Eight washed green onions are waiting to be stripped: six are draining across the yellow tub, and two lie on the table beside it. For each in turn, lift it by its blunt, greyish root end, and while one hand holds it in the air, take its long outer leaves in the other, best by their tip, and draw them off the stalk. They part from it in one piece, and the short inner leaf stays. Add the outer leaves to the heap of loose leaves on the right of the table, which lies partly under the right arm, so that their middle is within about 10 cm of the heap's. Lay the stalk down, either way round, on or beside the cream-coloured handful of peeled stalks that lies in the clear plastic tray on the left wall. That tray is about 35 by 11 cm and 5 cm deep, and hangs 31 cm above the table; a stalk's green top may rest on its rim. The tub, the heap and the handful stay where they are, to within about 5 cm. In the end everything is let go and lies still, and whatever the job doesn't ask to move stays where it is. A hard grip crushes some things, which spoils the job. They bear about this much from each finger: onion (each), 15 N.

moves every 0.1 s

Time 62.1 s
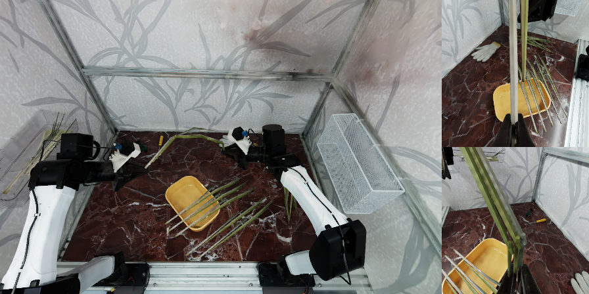C550 R508642367411530535535494594006 L443636337577550540545502411006

R566483529503526488500 L465491502502485505500
R577476534505531486500 L459488502503482507500
R583481535503537486500 L450486501503478509500
R585487536501540486500 L446486500502476510500
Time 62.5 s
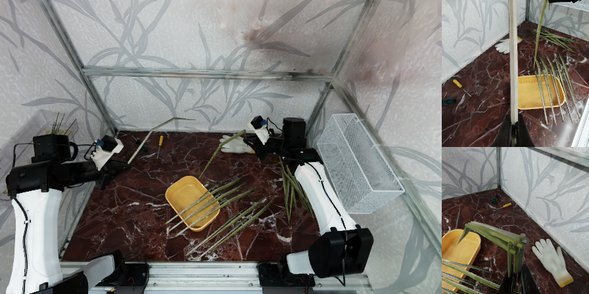C550 R531638379432539562562487577006 L429632339563552558564508423006

R584495536499543487500 L442487500502475511500
R584497538498545489500 L441489500501475511500
R585499540497547491500 L440490500500475511500
R587501542496549492500 L440489500499475511500
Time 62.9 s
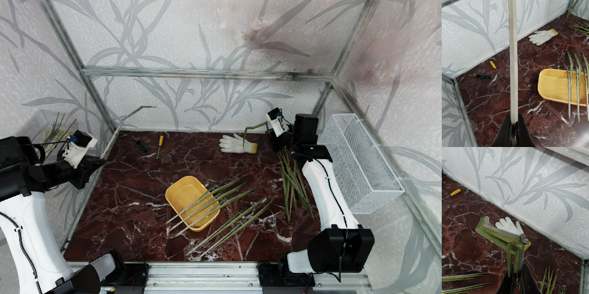C550 R555640390468548582587480545006 L410626340537555575582518446006

R589502542496550492500 L438491500497475511500
R590500540497551492500 L437492499496475511500
R590504527496550491500 L435493496494476512500
R589510514494550490500 L435493494493476512500
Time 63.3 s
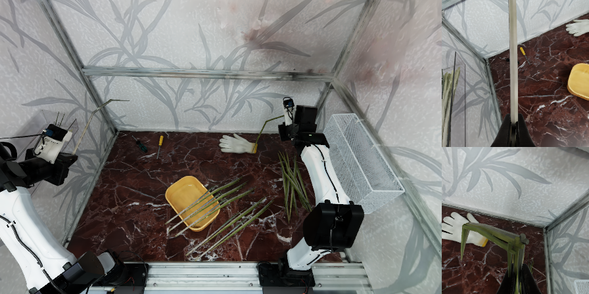C550 R578644402512554583596473504006 L391622340509559580591527469006

R575524480489544489500 L434493491492476512500
R561534453485537489500 L435494488490476512500
R544542430482528489500 L434495485489477512500
R534542419482523490500 L434496484488477512500
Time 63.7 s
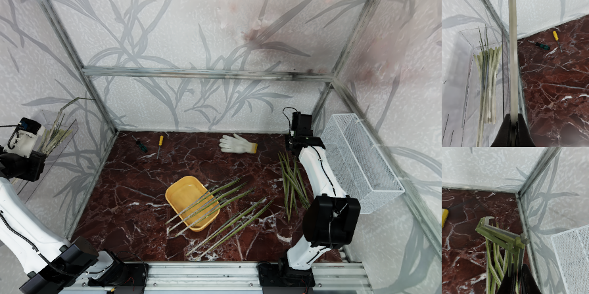C550 R592661390543565563590461480006 L371618337482564575592537490006

R528536417485519491500 L438503481485478510500
R525534421487516491500 L443508479482479509500
R523542428488514492500 L456517478480483507500
R521550433489512493500 L466524476478486505500
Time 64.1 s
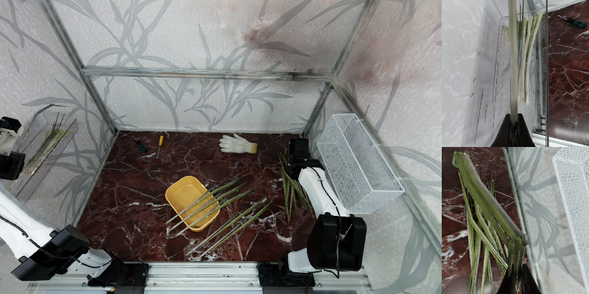C550 R597678365554572543584451477006 L356620333463572559590544501006

R519555442492510494500 L478529477478490503500
R518556450496508495500 L484530479478492501500
R516551464501506495500 L489532481479494500500
R515547474504504496500 L491534483479496498500
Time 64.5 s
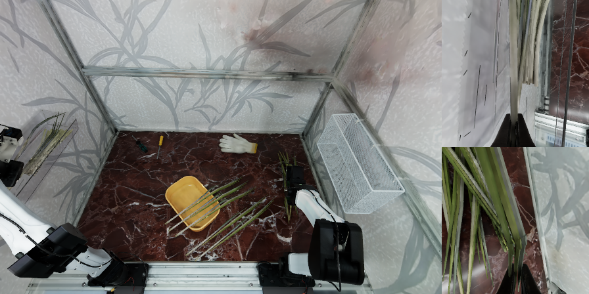C550 R599702346558576530581446479006 L352627327457580542589546501006

R513535486507503496500 L494532486481497498500
R512527494507502496500 L494527488483498498500
R510516501507501496500 L495521491486499498500
R509509503505501497500 L496517494489499499500
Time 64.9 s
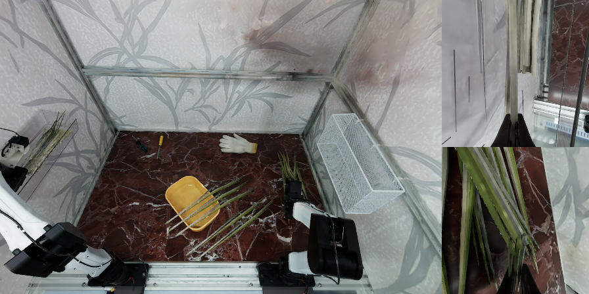C550 R601714340559574531580445477006 L351632324458585530589545498006

R508500504505501497500 L497513496492500499500
R507496504504501497500 L498511498494500499500
R506496502 L498507499496501499500
R506497500 L498507499496501499500
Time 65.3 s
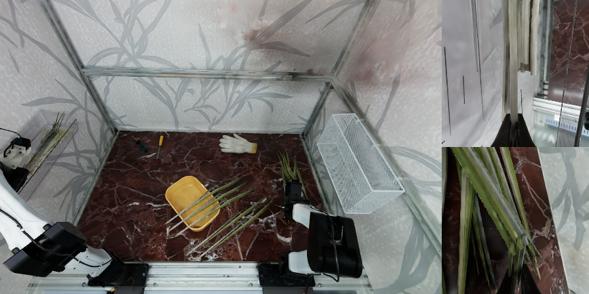C550 R601714342560572534580446474006 L351634324458586528589545497006

R506497499 L498507500496501499500
R505498498 L498507499496501499500
R505498497 L499507500497501499500
R504498498 L499506500497501499500
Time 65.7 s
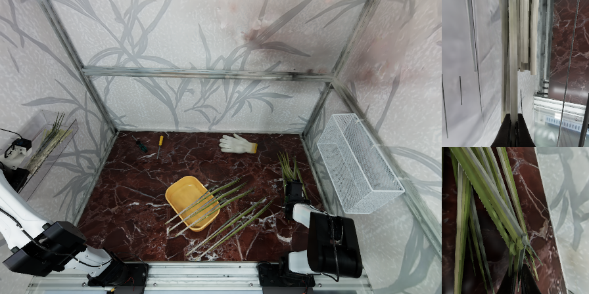C550 R602713341561572534579445474006 L351635323458587526590544496006

R503499499 L500504501
R501499499 L499501501
hold
hold
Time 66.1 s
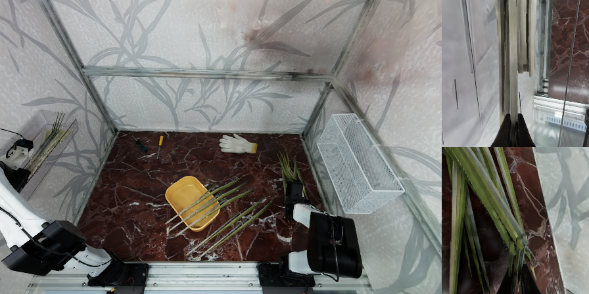C550 R603713341562571533579444474006 L350635323459588525590544494006

hold
R498495501500498501539 L503494500503500501515
R496490501500496501539 L505488501506501502515
R491475503501491502521 L513473503513504505509
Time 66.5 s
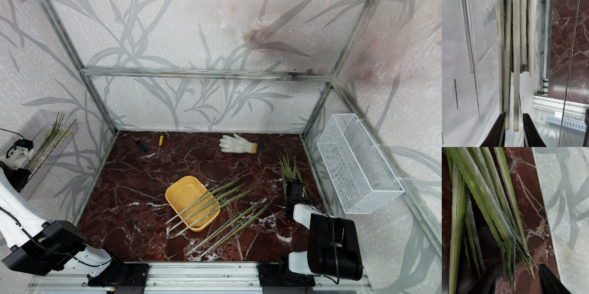C550 R602712341562571534579443475044 L351635324459587525590544494020

R486463505502487504500 L522458504519507508500
R476448509503478506500 L545453507527509505500
R467439511503472507500 L565454510531511501500
R456438511501465508500 L579475512529512494500
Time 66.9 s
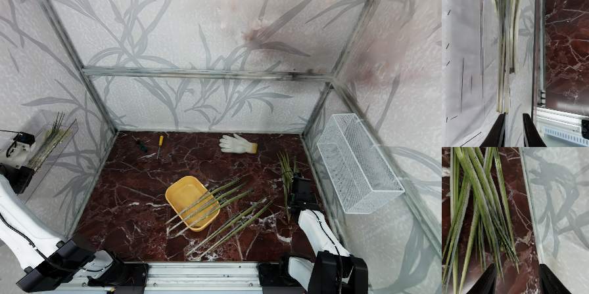C550 R598694344553569550583447484044 L364625324458578546587549496020

R447442510499460509500 L586496514525512487500
R438452510498456509500 L582519513515513483500
R432458509498454510500 L575528511508513484500
R429461509499453510500 L566539506500513487500
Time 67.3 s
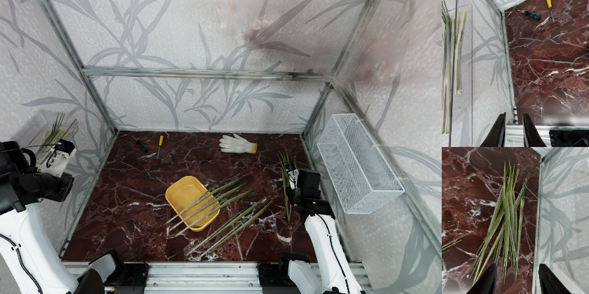C550 R584676349527569567586452515044 L392632325481578560591536482020

R428459510501452510500 L560545502495513490500
R426456510503452510500 L553549498492512494500
R425455510504452510500 L550550497490512496500
R425456509504452511500 L548551497490511497500
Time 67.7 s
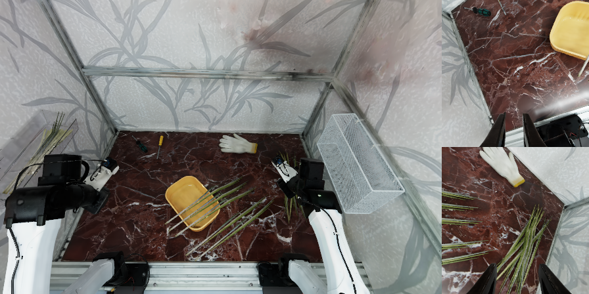C550 R567663354492568573576456549044 L414651323501587549585525454020

R425455508504452511500 L548552499490511496500
R426453506505452511500 L549552500490510496500
R425451504505451511500 L551551501490511495500
R427451501505452512500 L553551502490511495500
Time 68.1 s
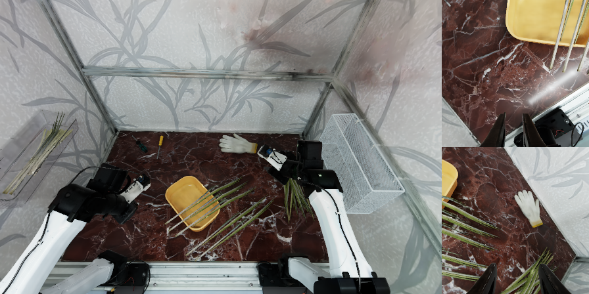C550 R548649361458563565552458574044 L430670320511594532574514434020

R428452499505453512500 L554553503490511494500
R434457495504457511500 L551550504492509494500
R440460492503460511500 L549546504494506493500
R450467490502466510500 L541534506499503492500
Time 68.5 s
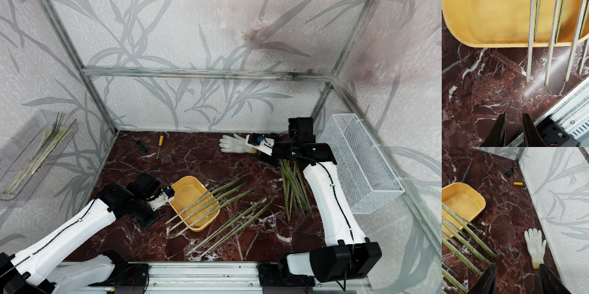C550 R531636366432556548524456586044 L444689319514598517563504423020

R458472488501470509500 L535529506500500492500
R468481486500477507500 L526519506502498493500
R475485486499482507500 L520513505502497494500
R482490485498487506500 L513505505502497495500
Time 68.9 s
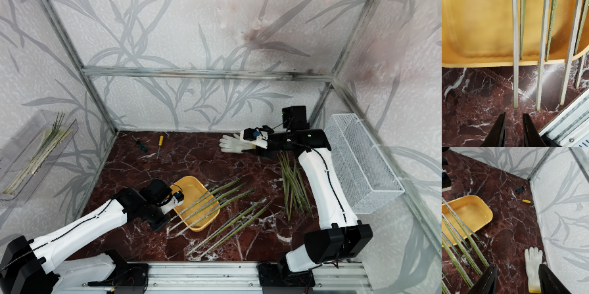C550 R524631366423553536510454588044 L451696319517597517562502422020

R486492487498491505500 L508501504501497496500
R488493489498493505500 L504500502500497497500
R489493490498493505500 L503500500500498498500
R490493490498494505500 L502500500
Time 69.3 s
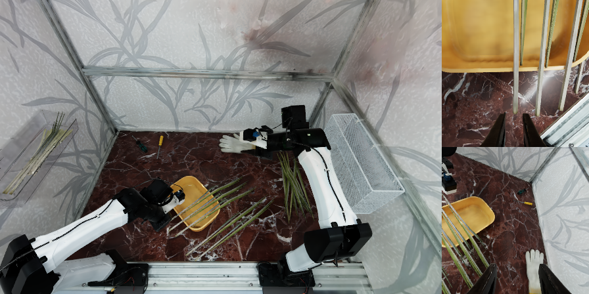C550 R523631365422552534508454589044 L452696320518597518563502423020

R490493491498494505500 L502500499
R491494492498495504500
R494496495498496503500
R497498497499498502500
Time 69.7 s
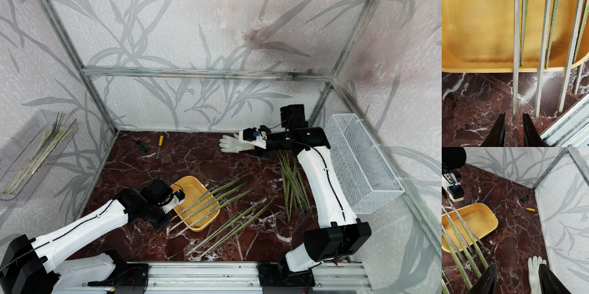C550 R521630363419550530506456589044 L452696320519597518564502423020

hold
hold
hold
hold
L501506502
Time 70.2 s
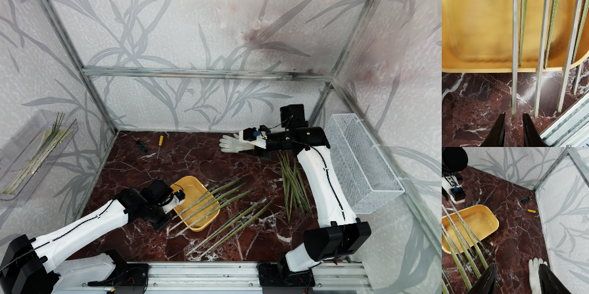C550 R520629363418549529506456590044 L453696320519597518564501423020

L503512503
L506523505500501499500
L509531507
L509529508500502499500
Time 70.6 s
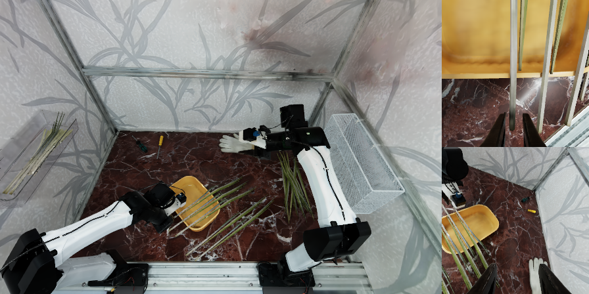C550 R520630363418549529506456590044 L453704320519597516564500423020

L509521509
L508508509503502498500
L506502507503501498500
L503499504
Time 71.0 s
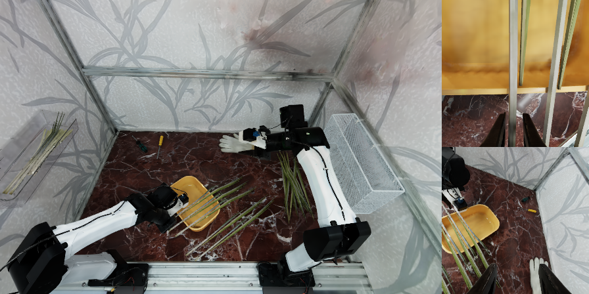C550 R520630363418549529506457590044 L455707322520596517564500423020

L501499502
L500499501500501501487
L500499500500501501487
L500499500500501501494
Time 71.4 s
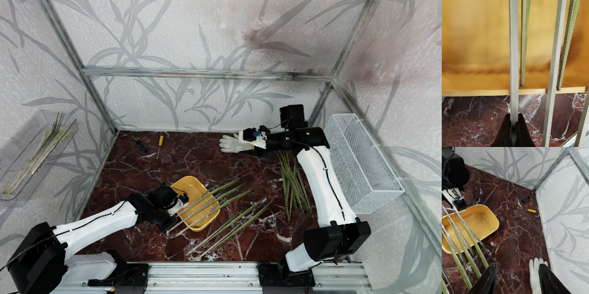C550 R520630363418549529506456590044 L455707322521596518564500423007

hold
hold
hold
L499493502501502499500
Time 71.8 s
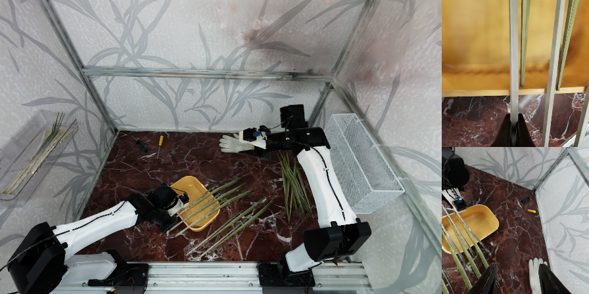C550 R520629363418549529506456590044 L455707322521596517563500423007

L499487502502502498500
L500468504505504494500
L502451507509506489500
L502429512513508483500
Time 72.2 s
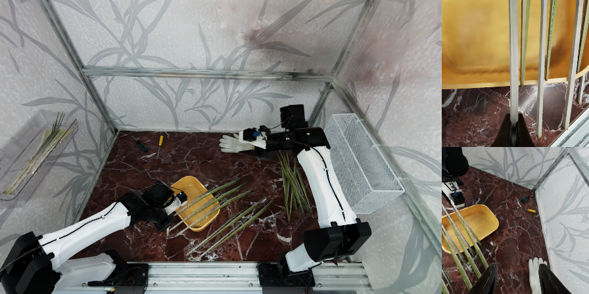C550 R520630363418549529506456590044 L455698322527594522561501421007

L500418513514510480500
L496414513514512479500
L495413512514513478500
L492416511514515477500
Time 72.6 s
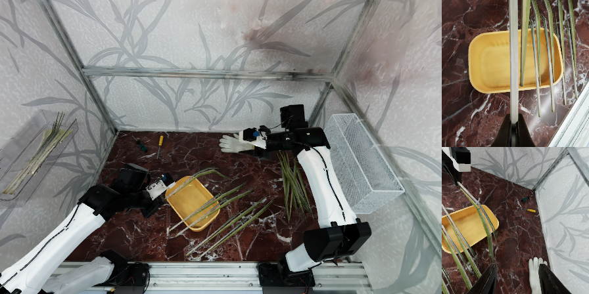C550 R520630363418549530506456590044 L452671329547581535557502418007

L492416511514516476500
L493422510514516476500
L496427509513517477500
L499441506511516480500
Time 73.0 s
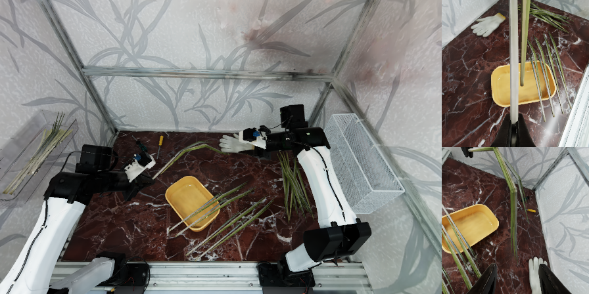C550 R520630363418549530506456590044 L446648336565564541552502415007

L501449504509515482500
L503462499508512485500
L504471498506510488500
L505481496505507492500
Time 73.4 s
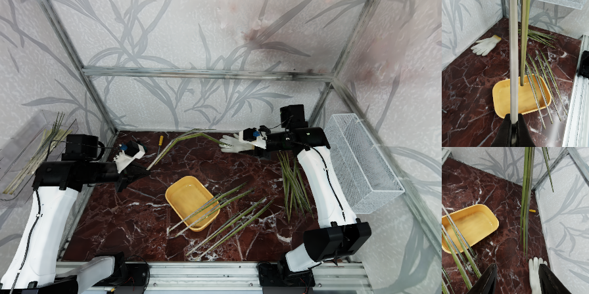C550 R520630363418549530506456590044 L445638337575554538545501411007

L504486498504505494500
L503489499503503496500
L502490500503503496500
L501491500503502497500
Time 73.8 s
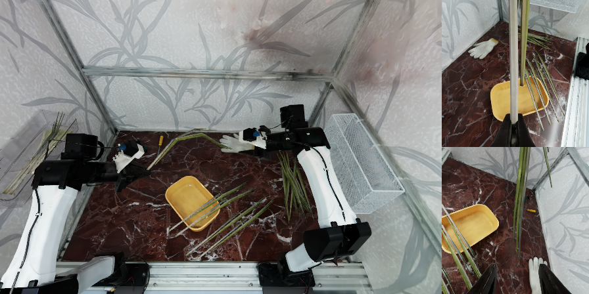C550 R520630363418549530506456590044 L445637337577552536543500410007

L501491501503502497500
L500493501503501498500
L500495501
L500498501
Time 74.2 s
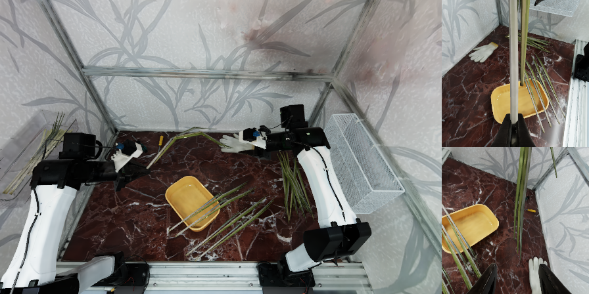C550 R520630363418549530506456590044 L446636337579550537541501409007

hold
hold
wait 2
R495504502
R491507504499500500500
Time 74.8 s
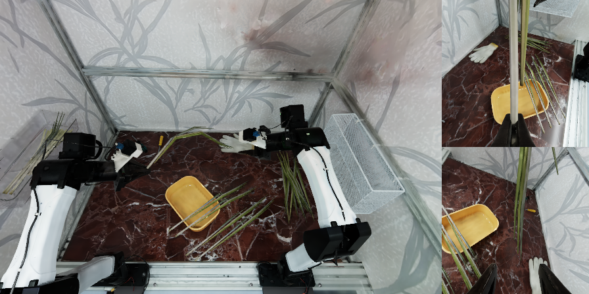C550 R520630363418550529506457590044 L446635337579549537541501409007

R480515508498501501500
R471520511497502501500
R468523514497503501500
R470519517498504501500
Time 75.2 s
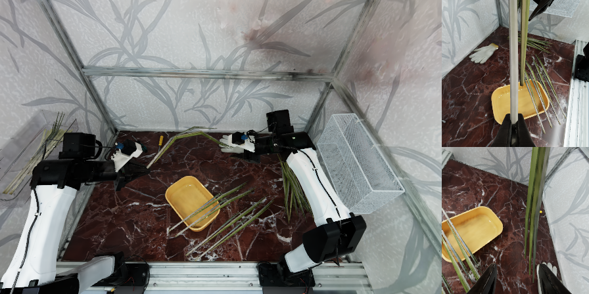C550 R512637364418551527506461592044 L446635337579549537541502409007

R478513518500504501500
R484511517500504501500
R491509513
R494507510
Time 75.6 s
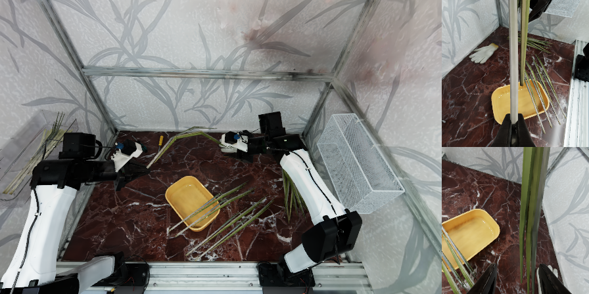C550 R508639367418550529509461592044 L446635337579549537541502409007

R496505508500501500463
R496506506500500500463
R496506505499500500481
R496507505
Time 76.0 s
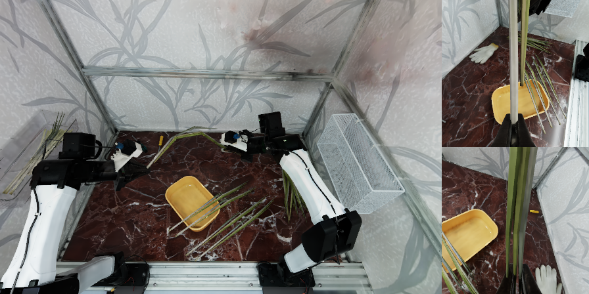C550 R508640368418549530510461591007 L446635337579549537541502409007

R496506504
R497504503
R499501502
hold
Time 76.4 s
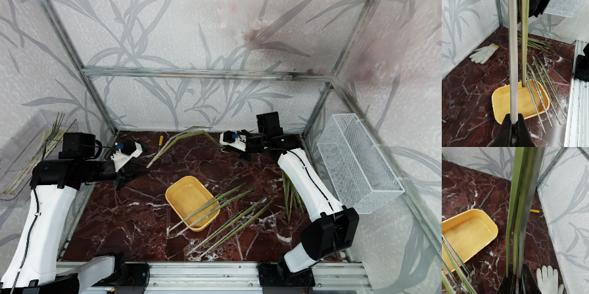C550 R507641369419550530510462592006 L445635337579549537541502409007

hold
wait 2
R506498502501501499500 L497500500500499500500
R511497505501504498500 L494499500500497501500
R527493513502510495500 L484497501500493502500
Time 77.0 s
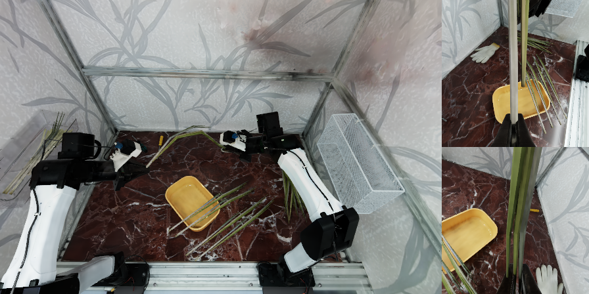C550 R508641370420551531511461592006 L444635337578549538543502410007

R540489518502515492500 L477495501500490504500
R561484528503524489500 L465492501501484506500
R574482533503529486500 L458492500502482507500
R582490536501535485500 L449490499502478509500
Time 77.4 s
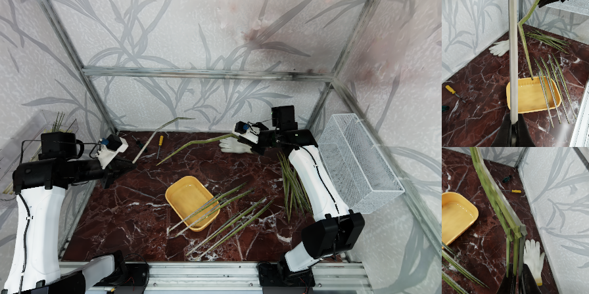C550 R525636378434556550528456585006 L433632340567552553559506420007

R585496537498538486500 L445489498502476510500
R585505537496541488500 L443489498501475511500
R586508538495544489500 L442491498501474511500
R586508538495545490500 L441492497499475511500
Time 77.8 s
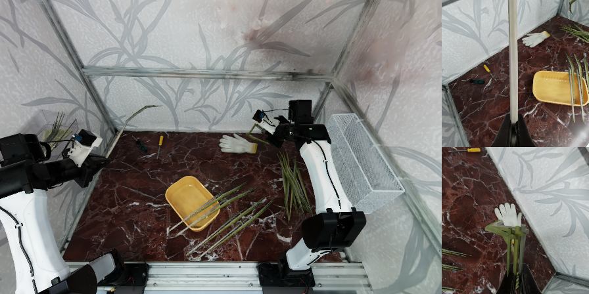C550 R550638390466565568554454570006 L413627340543555572579515441007

R587505538496546490500 L439493498498475511500
R588504535496547490500 L438493497497476511500
R590505531496548490500 L438495496496476511500
R588515512494546489500 L438495494494477511500
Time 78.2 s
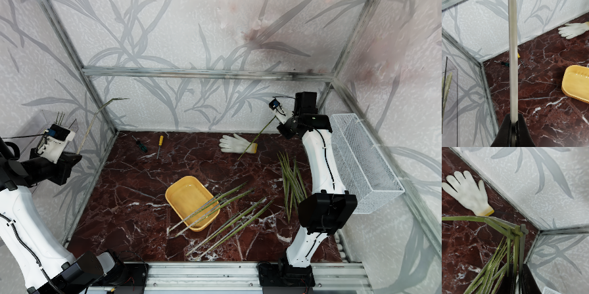C550 R574642402504570571575450544006 L394623340515558580590525465007

R586524493491545487500 L437495493493477511500
R571535463487537487500 L436495491492477512500
R557543444484529487500 L436497488490478512500
R544547430482522487500 L436497485489478511500
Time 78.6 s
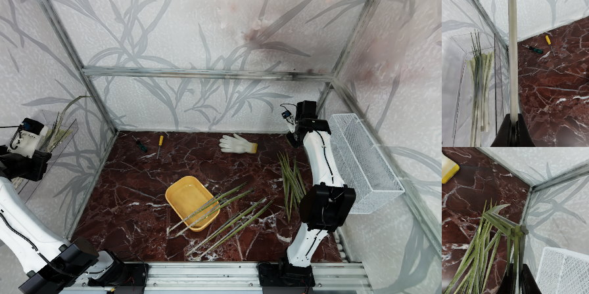C550 R592659393534579550581448528006 L374619339489563577593534485007

R538533427486517487500 L435497484488479511500
R535524430491514487500 L438503482486479511500
R534527435493513487500 L442508480483480510500
R532536441494511488500 L455518478480483507500
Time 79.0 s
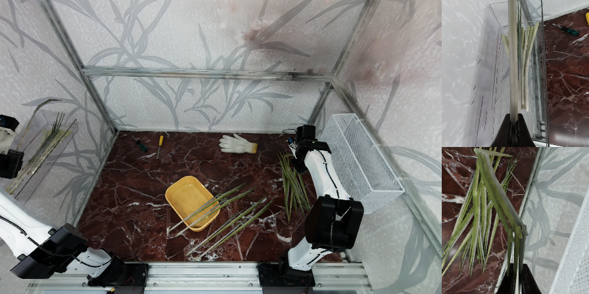C550 R600675369547583530579445528006 L355618335467569564590543500007

R530543447495510490500 L465523477478486505500
R527549455497507491500 L478530476478489502500
R526550462499505492500 L486531477478492501500
R522547472502502492500 L492531480479494500500
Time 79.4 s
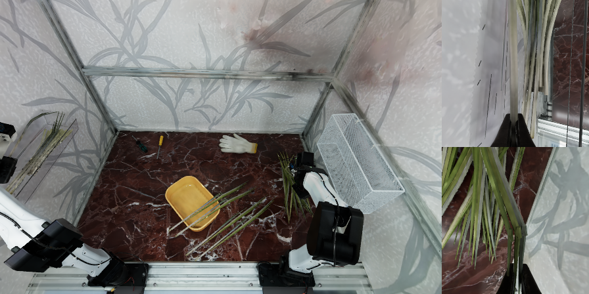C550 R606697351552584517578445529006 L348624329459578546589546502007

R520542481505501493500 L494534482479495499500
R518531490507500494500 L496532485481497498500
R517523496507500494500 L497529487483498498500
R515513502506499495500 L498521490487498499500
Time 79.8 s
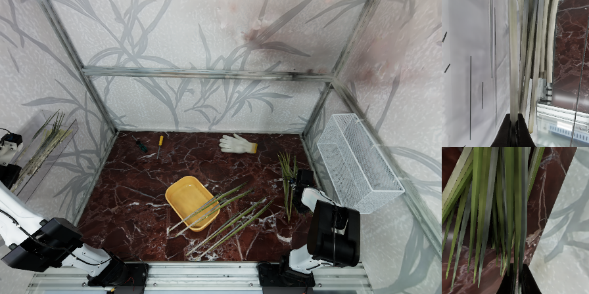C550 R609711343555582517577443527006 L347631325458585532589545498007

R511509503504499496500 L499518493489499499500
R509503503503499497500 L499513496492500499500
R507499502502499497500 L500511497494500499500
R506498500 L500510498495500498500
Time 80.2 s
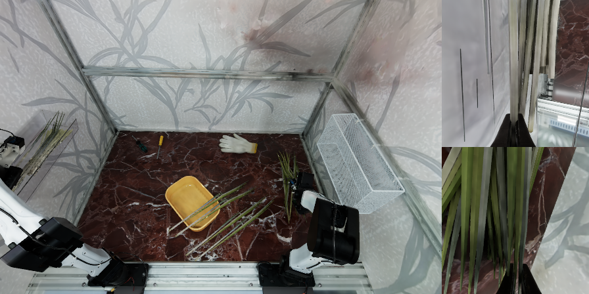C550 R610713345556580521576440526006 L346633324457586528589545497007

R505498498 L500510499496500498500
R504499497 L501510500496501498500
R504499496 L501509500496501498500
R504499496 L501508500497501498500
